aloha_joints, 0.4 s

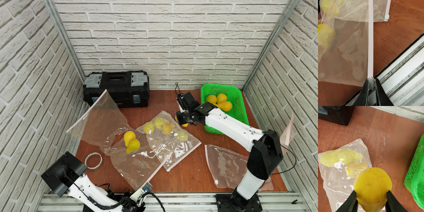R joints 38 100 85 -44 12 15, 375 -64 173, 53 14 -84, 32 -95 4, 41. L joints -124 70 26 -60 -42 -82, 35 157 52, 65 -23 -72, -61 -72 -32, 12. Camera -127 67 883, 63 -1 -78, -1 -100 0
[-2.161, 1.227, 0.461, -1.039, -0.738, -1.430, 0.13, 0.657, 1.746, 1.486, -0.759, 0.218, 0.254, 0.45]

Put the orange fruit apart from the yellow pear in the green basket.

[-2.161, 1.227, 0.461, -1.039, -0.738, -1.430, 0.09, 0.473, 1.646, 1.426, -0.786, 0.129, 0.168, 0.40]
